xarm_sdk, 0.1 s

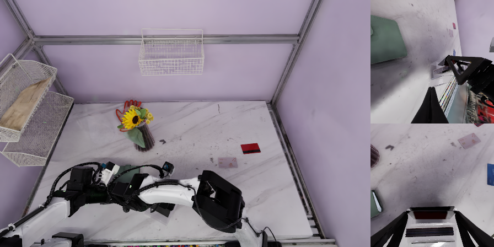R 208 5 83, 51 -30 -81, -49 -87 2, 84. L 198 150 80, 25 -79 -55, -21 -60 77, 0. Camera -115 -65 882, 63 -1 -78, -2 -100 0
right.set_servo_cartesian([207.7, 5.2, 83.5, 178.7, -36.3, -28.4])
right.set_gripper_position(749)
left.set_servo_cartesian([198.0, 150.5, 80.3, 125.8, -18.5, 4.8])
left.set_gripper_position(0)

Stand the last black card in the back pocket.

right.set_servo_cartesian([205.6, 4.7, 80.7, 178.7, -35.6, -28.4])
right.set_gripper_position(702)
left.set_servo_cartesian([197.9, 150.5, 80.3, 125.8, -18.4, 4.8])
